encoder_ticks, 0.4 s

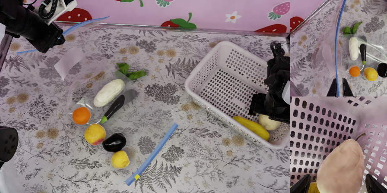R joints -7 107 75 -52 15 10, 356 -397 62, 8 -29 -95, -33 -91 25, 81. L joints -4 115 142 -91 16 34, 420 229 311, 40 -29 -87, -66 -75 -5, 8. Camera -17 4 839, 48 0 -88, 5 -100 2
1970,3267,2905,1460,2217,2159,81,2002,3356,3663,1016,2225,2434,8

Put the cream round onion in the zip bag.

1964,3279,2880,1494,2219,2155,80,2002,3356,3663,1016,2225,2434,0
